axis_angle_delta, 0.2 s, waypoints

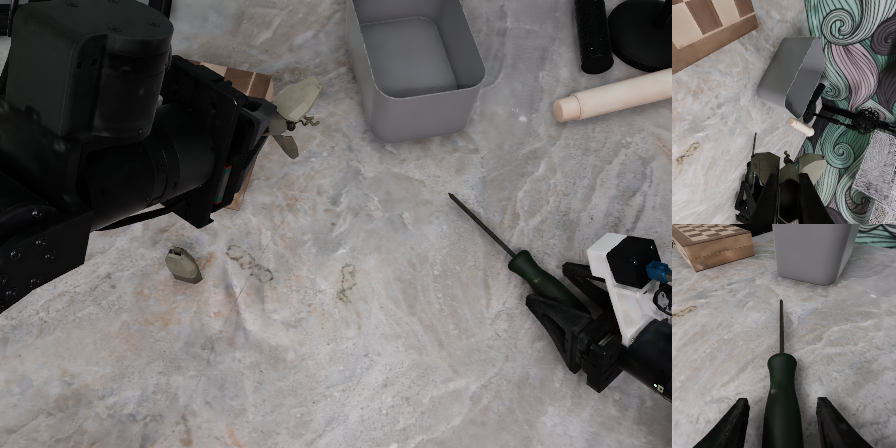R 281 -231 24, 72 58 -39, 61 -79 -4, 49. L 354 48 208, 64 -50 -58, 48 -33 81, 14. Camera 56 2 630, 44 -3 -90, -2 -100 2

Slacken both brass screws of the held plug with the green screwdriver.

right position: 0.1 0.0 -0.6; rotation: -0.59 -0.74 0.32 1.5; gripper: 5.0
left position: 0.0 0.0 0.0; gripper: 0.0
